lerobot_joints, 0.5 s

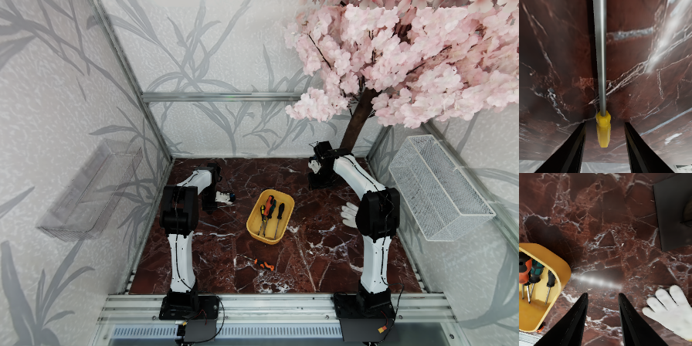R joints 13 123 111 -67 -5 3, 445 -190 122, 15 13 -98, 20 -98 -10, 39. L joints -5 126 93 -59 -10 76, 408 297 17, -3 17 -99, -99 -16 0, 51. Camera -115 59 900, 64 0 -77, 0 -100 0
{"right_j1.pos": 12.9, "right_j2.pos": 123.2, "right_j3.pos": 110.8, "right_j4.pos": -67.3, "right_j5.pos": -5.1, "right_j6.pos": 2.5, "right_grip.pos": 42, "left_j1.pos": -5.2, "left_j2.pos": 126.5, "left_j3.pos": 93.3, "left_j4.pos": -58.7, "left_j5.pos": -9.8, "left_j6.pos": 75.8, "left_grip.pos": 54}

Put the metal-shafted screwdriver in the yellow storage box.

{"right_j1.pos": 12.9, "right_j2.pos": 123.2, "right_j3.pos": 110.8, "right_j4.pos": -67.3, "right_j5.pos": -5.1, "right_j6.pos": 2.5, "right_grip.pos": 42, "left_j1.pos": -5.3, "left_j2.pos": 126.2, "left_j3.pos": 93.6, "left_j4.pos": -59.4, "left_j5.pos": -9.8, "left_j6.pos": 75.4, "left_grip.pos": 0}
